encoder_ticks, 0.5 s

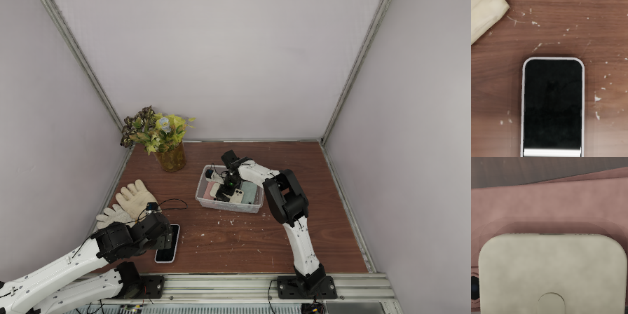R joints 32 126 94 -40 -18 -36, 384 4 40, 8 42 -90, 95 -30 -6, 93. L joints -52 45 39 -65 -22 -49, 147 223 129, 47 1 -88, 1 -100 -1, 89. Camera -132 -70 871, 66 1 -75, 0 -100 -2
2412,3481,3123,1590,1841,1635,93,1456,2561,2489,1305,1796,1492,89

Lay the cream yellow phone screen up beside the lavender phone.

2412,3481,3126,1590,1841,1635,91,1465,2557,2490,1313,1816,1499,90
